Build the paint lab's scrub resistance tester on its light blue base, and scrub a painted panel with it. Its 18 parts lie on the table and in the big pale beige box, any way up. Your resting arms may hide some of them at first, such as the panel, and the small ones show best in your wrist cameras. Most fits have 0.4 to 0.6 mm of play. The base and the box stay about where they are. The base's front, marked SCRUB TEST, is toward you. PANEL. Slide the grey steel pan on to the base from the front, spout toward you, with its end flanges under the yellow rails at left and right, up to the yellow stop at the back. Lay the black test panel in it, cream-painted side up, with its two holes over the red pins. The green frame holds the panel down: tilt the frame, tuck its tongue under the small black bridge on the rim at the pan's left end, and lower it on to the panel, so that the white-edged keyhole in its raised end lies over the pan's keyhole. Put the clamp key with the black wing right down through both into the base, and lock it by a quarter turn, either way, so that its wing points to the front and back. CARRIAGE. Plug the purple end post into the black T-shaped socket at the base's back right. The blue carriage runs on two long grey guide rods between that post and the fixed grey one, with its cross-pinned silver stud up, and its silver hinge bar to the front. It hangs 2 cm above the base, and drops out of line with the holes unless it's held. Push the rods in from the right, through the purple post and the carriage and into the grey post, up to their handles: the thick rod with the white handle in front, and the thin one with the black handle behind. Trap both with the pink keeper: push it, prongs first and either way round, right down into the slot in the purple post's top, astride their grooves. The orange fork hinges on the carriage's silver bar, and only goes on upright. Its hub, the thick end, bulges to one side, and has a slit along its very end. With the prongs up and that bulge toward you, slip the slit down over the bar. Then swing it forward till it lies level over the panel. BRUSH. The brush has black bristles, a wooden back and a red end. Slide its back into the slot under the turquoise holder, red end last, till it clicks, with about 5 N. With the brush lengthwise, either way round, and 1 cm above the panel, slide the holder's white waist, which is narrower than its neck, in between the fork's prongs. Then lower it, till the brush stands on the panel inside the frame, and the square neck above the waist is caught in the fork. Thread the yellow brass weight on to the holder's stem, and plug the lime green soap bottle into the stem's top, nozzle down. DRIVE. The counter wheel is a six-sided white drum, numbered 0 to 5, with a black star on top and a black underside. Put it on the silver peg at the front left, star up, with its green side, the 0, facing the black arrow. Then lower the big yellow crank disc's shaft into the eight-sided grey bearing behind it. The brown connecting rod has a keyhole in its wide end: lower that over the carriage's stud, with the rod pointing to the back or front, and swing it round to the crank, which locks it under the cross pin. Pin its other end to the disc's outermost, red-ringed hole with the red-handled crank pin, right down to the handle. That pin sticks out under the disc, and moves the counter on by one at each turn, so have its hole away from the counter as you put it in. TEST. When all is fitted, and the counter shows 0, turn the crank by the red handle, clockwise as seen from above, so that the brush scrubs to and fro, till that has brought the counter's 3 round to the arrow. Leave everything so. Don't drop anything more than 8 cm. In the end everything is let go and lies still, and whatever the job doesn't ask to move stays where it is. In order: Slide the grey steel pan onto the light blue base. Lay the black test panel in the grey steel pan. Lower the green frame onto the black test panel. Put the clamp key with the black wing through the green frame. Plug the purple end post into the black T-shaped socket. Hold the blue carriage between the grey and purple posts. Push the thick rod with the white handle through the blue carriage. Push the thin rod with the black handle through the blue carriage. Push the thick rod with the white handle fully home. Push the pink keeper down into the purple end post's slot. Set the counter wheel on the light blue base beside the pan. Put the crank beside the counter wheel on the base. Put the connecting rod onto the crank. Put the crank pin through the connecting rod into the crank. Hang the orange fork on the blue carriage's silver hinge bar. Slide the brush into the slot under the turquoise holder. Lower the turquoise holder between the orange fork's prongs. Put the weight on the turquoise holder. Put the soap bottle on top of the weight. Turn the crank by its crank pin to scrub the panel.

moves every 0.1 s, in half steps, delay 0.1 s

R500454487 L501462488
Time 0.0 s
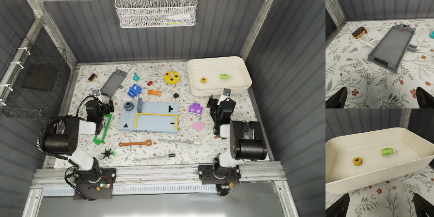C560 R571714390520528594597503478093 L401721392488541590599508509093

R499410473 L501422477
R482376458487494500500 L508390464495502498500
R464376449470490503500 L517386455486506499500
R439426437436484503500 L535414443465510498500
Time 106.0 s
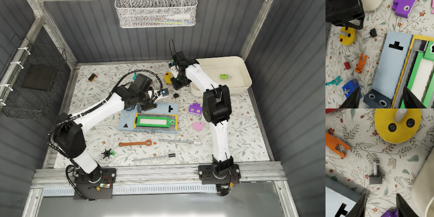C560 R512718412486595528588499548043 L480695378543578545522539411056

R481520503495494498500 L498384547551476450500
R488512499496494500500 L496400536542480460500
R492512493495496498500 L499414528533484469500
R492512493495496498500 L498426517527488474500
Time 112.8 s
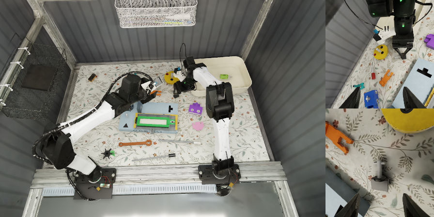C560 R514729409461591514583529547062 L479679385552549570547552429056

R485540492495494498500
R489540492495494498500
R494538492495496498500
R496534493495496498500
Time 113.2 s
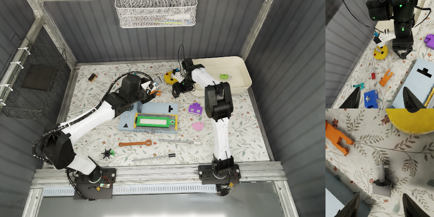C560 R512731409460591514583529548062 L479679385552549570547552429056

R497534490495496498500
R497532490495496498500
R497530490495496498500
R496526493495496498500
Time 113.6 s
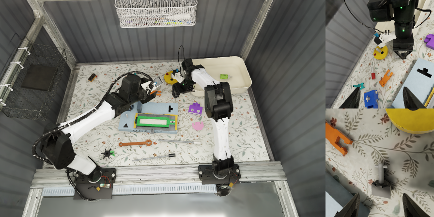C560 R512732409460591514583529548062 L479679385552549570547552429056

R496526493495496498500
R496524493495496498500
R497514495
R496504497
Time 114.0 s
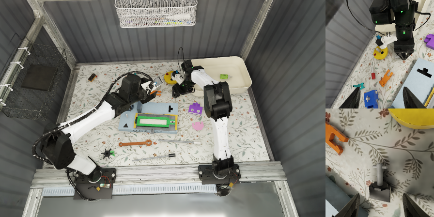C560 R512735408461591511583529548062 L479679385552549570547552429056

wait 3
R500500500
R500504500
R500506500
R500510500
R500512500
R500514500
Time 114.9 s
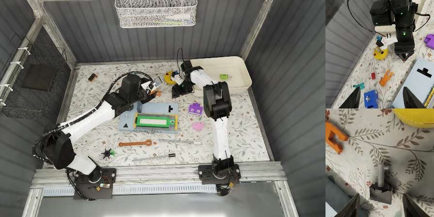C560 R512736408461591511582530549062 L479679385552549570547552429056

R500516500
R500516500
R501514497500500500492
R501512497500500500492
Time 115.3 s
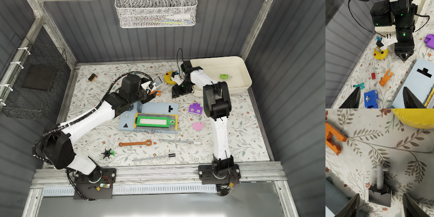C560 R511736408461591511582529549061 L479679385552549570547552429056

R501512497500500500460
R501510497500500500460
R501510497500500500462
R503510496499502498468
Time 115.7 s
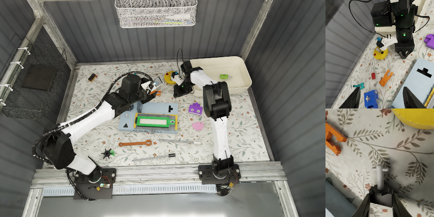C560 R511737409460591511582530549032 L479679385552549570547552429056

R504508495499502498468
R500500500500500500468
R500500500
hold
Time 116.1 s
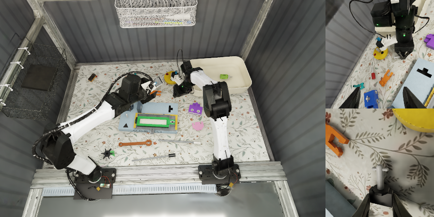C560 R510737409459590512581531550032 L479679385552549570547552429056

hold
R504488500 L486498503490494494500
R506478499 L472496508479490486500
R504458500503498501490 L452494512463482477500
R504438503506494503490 L440484516453478466500
R480422509521482514490 L441480509442476459495
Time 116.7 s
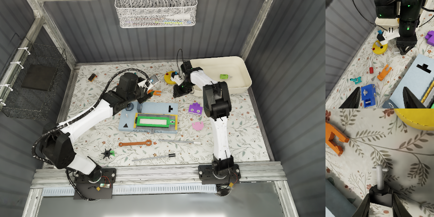C560 R511737408459591510581531550032 L473681387549555568553543427056

R459408517536472521490 L444490498433478454495
R433392522555458532490 L450502486423480453494
R412380522568448538490 L452508478418480453500
R398374521578438544490 L453504471415478450500
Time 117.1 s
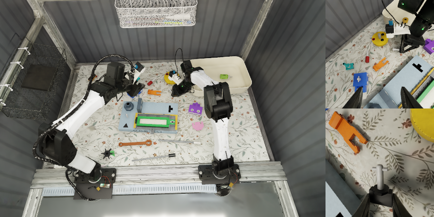C560 R506731408451586514571531563032 L461679391551563559569510429049

R391370522585434545490 L453500466412478450500
R395370515585436545490 L445488482422476451500
R399370511586438542490 L441480500433474454500
R403370504585440541490 L447478508448478462500
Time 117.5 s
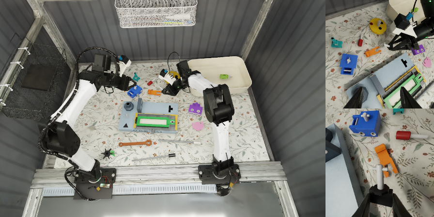C560 R491722408431569520543517589032 L449680393558570543577470444048

R408370502584442539490 L459478508460482467500
R410370498584444539490 L476480502472490477500
R413370494584444539490 L487480500481494481500
R416374491584446539490 L497482495488498486500
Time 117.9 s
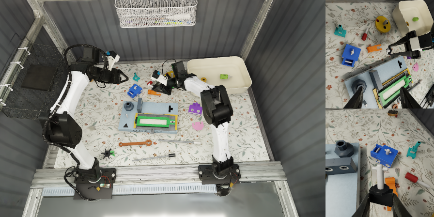C560 R477711407416551518515491598032 L441679397562569537578452460048

R416382488582446538490 L502484492493498490500
R418394491578450536490 L504484491494500492500
R418406496572454534490 L505484493496500493500
R432424500561464529490 L504482495496500493500
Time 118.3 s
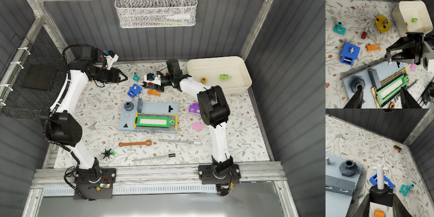C560 R462699404405530507493455589032 L440678397563569536577449463048

R444434501549472524490 L504484495498500492500
R462442505537480519490 L503486496
R474446507528486514490 L501492497
R486454508520492512490 L501494497
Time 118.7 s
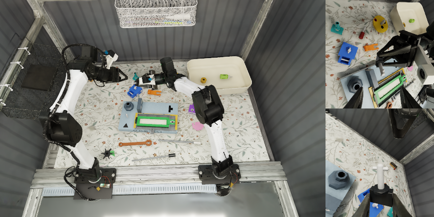C560 R455695404403523500487441580032 L441677397565568535576447463048

R492462506514496509490 L500496500
R494468506511498508490
R494468506508498507490
R494470506508498507490
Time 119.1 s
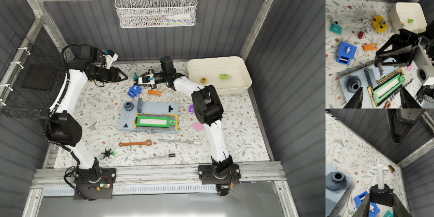C560 R455694404402521499486438577032 L441677396565567535575446463048

R496470505508498507490
R496474505507500505490
R497480504
R499488503
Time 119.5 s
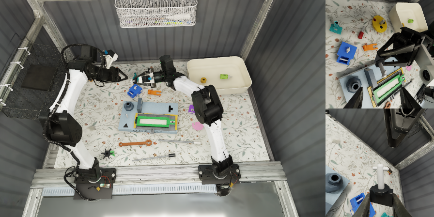C560 R454691404402519499487435575032 L441677397565567535575446463048

R501492502
R501496502
hold
hold
hold
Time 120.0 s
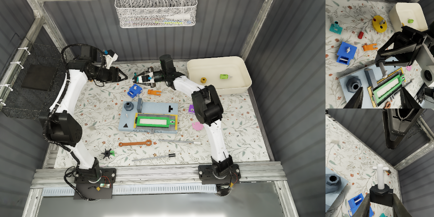C560 R454690404402518499487435575032 L441677397565567535575446463048

hold
hold
R512492498513514491490 L504498498505504509500
R522486495525526480490 L510498497508508516500
R531482490538536469490 L517498493513514525492
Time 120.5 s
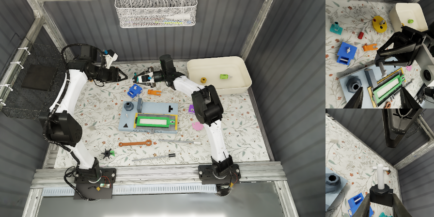C560 R454691405402520502488434574032 L441676397565567535576447463048

R536470487546540462490 L520502491517520532492
R529478496536530470490 L523506488517522536490
R524498503522520477490 L519510490519522540494
R521522509509512484490 L516514492516520539500
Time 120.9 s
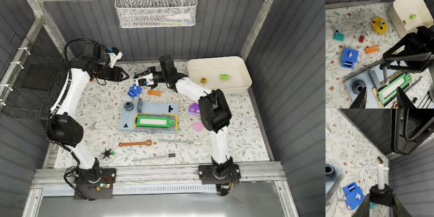C560 R457684402406529520489423563032 L445673396560571537578460451037

R519530506502508487490 L514514492515520537500
R514524501502506490490 L506514494512516530500
R513522500501504493490 L501516497507512526500
R511514499500502496490 L497520499503506519500
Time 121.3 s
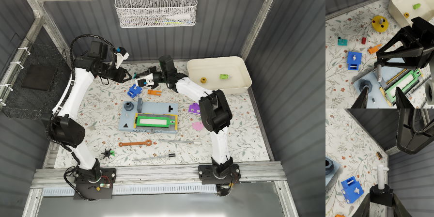C560 R458687403409534524488422561032 L448672395552576538577477441035

R508502498 L497518499500504513500
R504492498 L501518497498502510500
R501490497 L501518497498502508500
R501488497 L503516496497502506500
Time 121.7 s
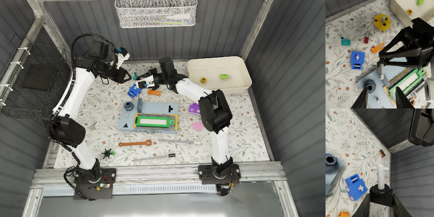C560 R459689403410535524486422562032 L447672395550577539577480440035

R501488497 L501516497497502504500
R500492500 L499512498
L499508498
L499508498
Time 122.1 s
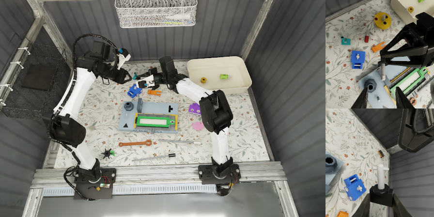C560 R459687402409534525487422561032 L448673395549578538577482439035

L501508497
L499508498
L500504500
hold
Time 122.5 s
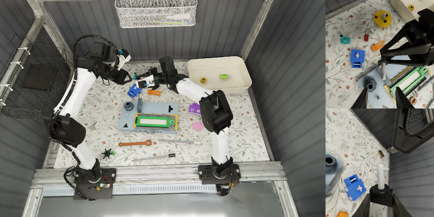C560 R459687402409534525487422561032 L447675395549579537577481439035

L501496502
L501496502
hold
L501496502
hold
L501496502
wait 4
L513514507
L523528513
L527540513
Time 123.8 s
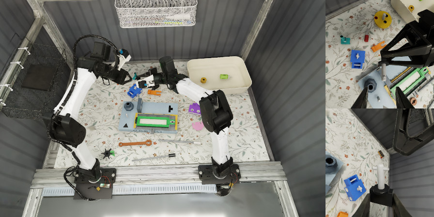C560 R459687402409534524487422561032 L449675395549578538577482438035

L524544515
L518538517
L512530518
L510526515
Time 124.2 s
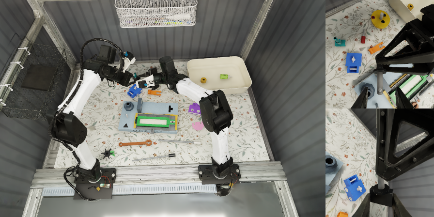C560 R459687402409534524487422561032 L452680397550578537576481438035

L508526511
L507526510
L505524509
R500504500 L505524509
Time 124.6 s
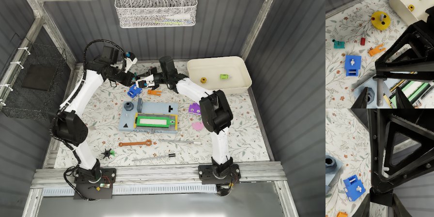C560 R459687402409534524487422561032 L454682398550578538576481437035

R500504500 L504524507
R500504500 L503524505
R500504500 L501520502
L500516500495498503495
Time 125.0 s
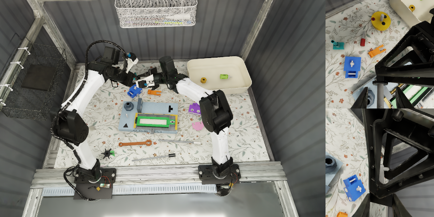C560 R459687402409534524487422561032 L455683399550578538576482438035

L498514501495498503495
L498514501
L499510498
L499506498
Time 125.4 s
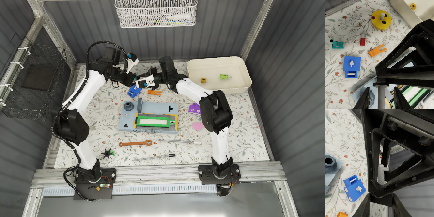C560 R458687403409534524487422561032 L455685400550579537576481438031

hold
L499502498498498501469
L499500498500498500469
L499500498500500500488
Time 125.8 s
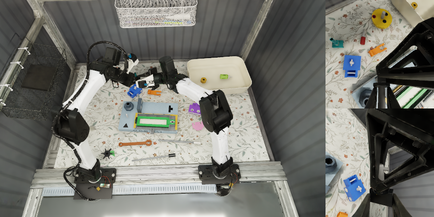C560 R458687403409534524487422561032 L455685399549579537577481439010

L500500500500500500493
L499500498500500500493
L500500500500500500493
L500500500
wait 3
R500502500499502498528
R500502500499502498528
R503502501499502498524
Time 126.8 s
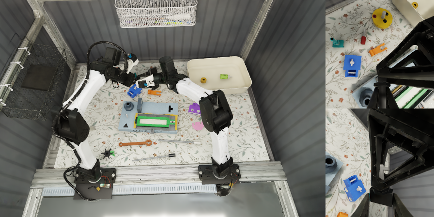C560 R458687403409534524487422561058 L454686399549579537577481439008

R503500501
hold
hold
hold
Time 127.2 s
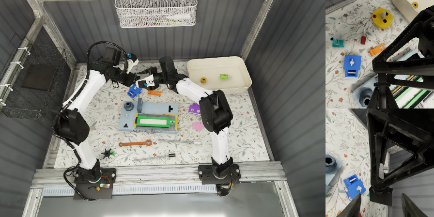C560 R459687403409534525487422561059 L454686399549579537577481439008

hold
hold
hold
hold
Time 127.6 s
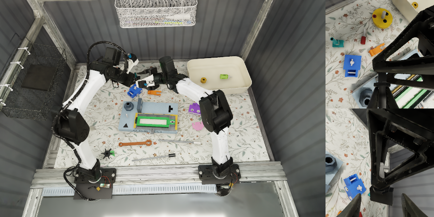C560 R459688403410535525487422561059 L454686399549579537577481439008

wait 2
R500496500
R510492497
R521488493
R554480478494500501500
R588472460485500501500
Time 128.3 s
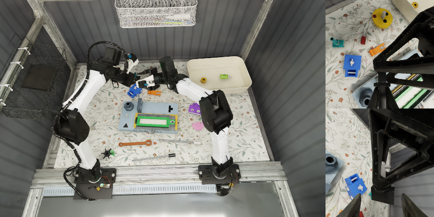C560 R461689402410536525487423563059 L454686399549579537577481439008

R584468449456504503500
R558470442429508506500
R528490433406510507500 L505498493508504494493
R516502428392512506500 L508498485515508490493
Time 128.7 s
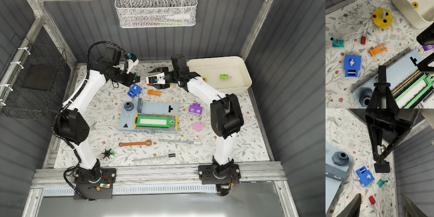C560 R473684399411539524493437577059 L454686399549579537577481439008

R517494434396516505505 L514494472528514480493
R518482440401518505505 L524468469544520472493
R517478443405520505506 L532448471558524464493
R521474446407520504500 L539438479567528460493
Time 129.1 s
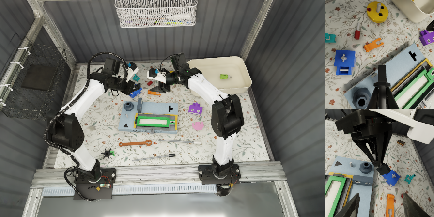C560 R475685392412547511502480598064 L455693392554575538573480435008

R522476448409522503500 L544428485576534460493
R520474448408522502500 L548420488584536458493
R519478447407524500500 L549406485591540458493
R517478448405524501500 L547396477596540458493
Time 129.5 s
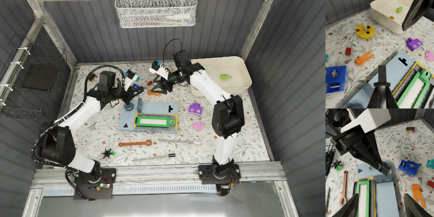C560 R478682386413550503515521597066 L459692386571553547561487422008

R519484447402526498500 L544386468601542460493
R518486449402526498500 L538384457605542462493
R516486458408524497500 L532410449592538469493
R514488463415524498500 L526438443580534476493
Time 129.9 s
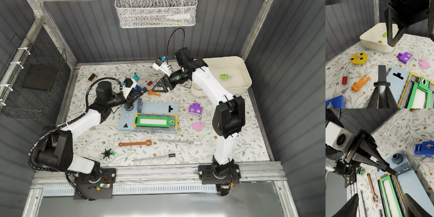C560 R481678380414551494529558577066 L464686381586522547546508412008

R510492472431518498500 L521464450561528483493
R507496476443514499500 L517484459546522489493
R503496485460508501500 L513490473532516492493
R501498488471504502500 L508492480522510495493
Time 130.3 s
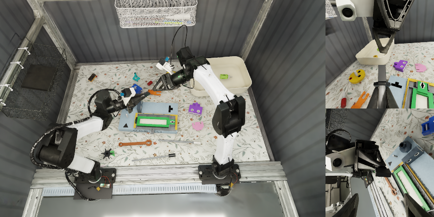C560 R484677377414551489538576552066 L467685375592505539536525410008

R499500494481502503500 L504488486519506497493
R498500496487500505500 L502488490512504498493
R498500496491498505500 L501490493511504499493
R496500497494498506500 L501494493508504498493
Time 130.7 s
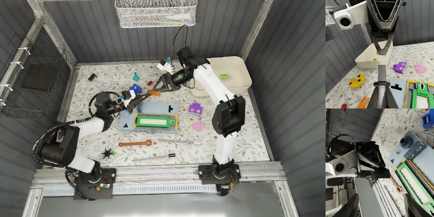C560 R484677376415550487540580545066 L467685373593502536534530411008

R497500499496498505500 L502494495508502498493
L500496496506502499493
L500498496
hold
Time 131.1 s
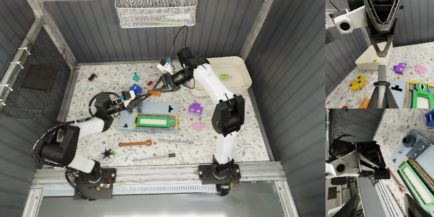C560 R484677376414548485538582543066 L468684373593501536534532411008

hold
hold
hold
hold
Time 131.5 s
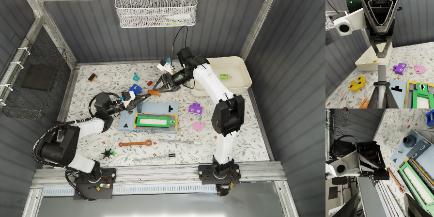C560 R484677376414548485538582543066 L468684372594500535533533411008

R481512494
R466522491
R459528488501500502500
R458528486
R463518490
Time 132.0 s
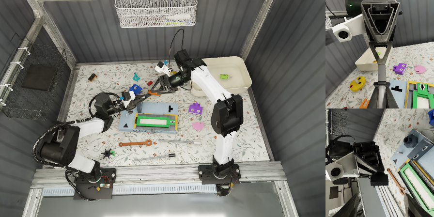C560 R480680375413547484537583542066 L468684372594500535533533411008

R470508495507502501500
R476506497506502499500
R479506495506502499500
R482510496505504497500
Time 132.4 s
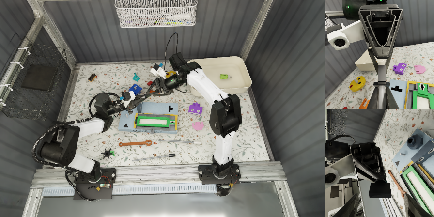C560 R475682374413546483536583542066 L468684372594500535533533411008

R486512494504504495500
R486510496504504495500
R486508496505504497500
R491508496505502497500
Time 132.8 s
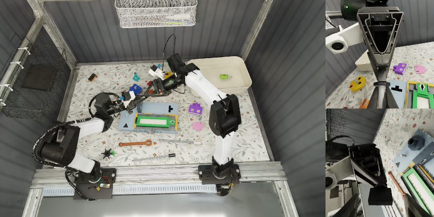C560 R473683374413546483536583542066 L468684372594500535533533411008

R495508496505502497500
R496502497505502497500
R498504496505502497500
R498504496
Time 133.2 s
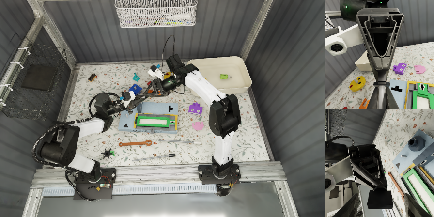C560 R472684373413546483536583543066 L468684372594500535533533411008

R498504496504502495500
R498502496
R500496496504502498460
R501494497503502501460
